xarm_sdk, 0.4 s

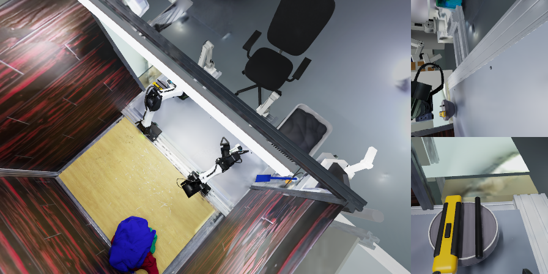R -383 -389 148, -2 -94 -35, -100 3 -2, 60. L -338 244 162, -62 -67 -40, 16 39 -91, 93. Camera -51 335 1369, -18 -18 -97, -69 73 -1
right.set_servo_cartesian([-383.4, -388.6, 148.3, -176.8, -69.3, -94.4])
right.set_gripper_position(539)
left.set_servo_cartesian([-337.5, 243.7, 162.2, -113.9, -7.9, 140.8])
left.set_gripper_position(840)

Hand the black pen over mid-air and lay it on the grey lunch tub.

right.set_servo_cartesian([-383.3, -388.7, 149.8, -177.6, -69.2, -93.7])
right.set_gripper_position(541)
left.set_servo_cartesian([-337.4, 243.6, 162.2, -113.9, -7.9, 140.8])
left.set_gripper_position(850)
